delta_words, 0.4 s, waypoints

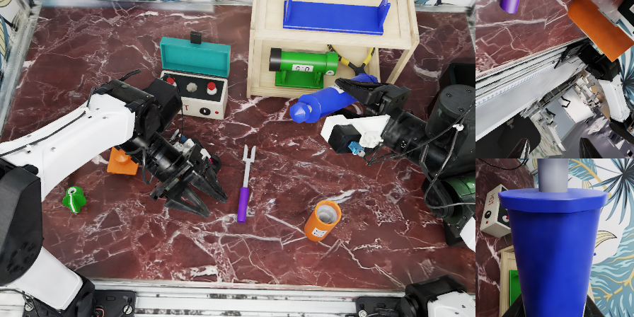R 162 552 351, -68 24 69, 18 -86 48, 39. L -39 671 215, 72 48 -50, 68 -62 39, 42. Camera 822, 1 91 41, 100 -1 0

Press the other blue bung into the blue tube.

R right 35 up 37 away 18 tipnear 4 cw 12 tipright 10 close 39 L right 59 down 12 away 1 tipnear 16 tipleft 10 open 1
